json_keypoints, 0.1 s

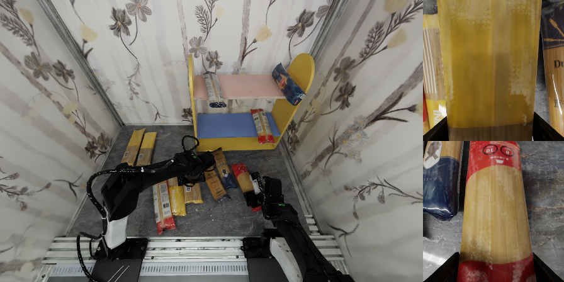R 225 -274 45, 57 21 -80, 28 -96 -5, 73. L 285 37 70, 21 17 -96, 24 -96 -12, 84. Camera -58 -61 800, 64 -1 -77, -1 -100 1
{"right": {"points": [156.3, -299.3, 140.4, 211.5, -229.4, 47.4, 237.5, -318.8, 42.4]}, "left": {"points": [259.7, 16.2, 185.6, 296.7, -13.4, 63.7, 272.3, 87.0, 76.3]}}

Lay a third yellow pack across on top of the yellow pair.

{"right": {"points": [163.3, -303.1, 219.1, 238.5, -254.8, 134.8, 252.0, -306.1, 134.1]}, "left": {"points": [259.6, 16.9, 213.7, 302.4, -16.7, 96.2, 279.0, 77.6, 101.0]}}
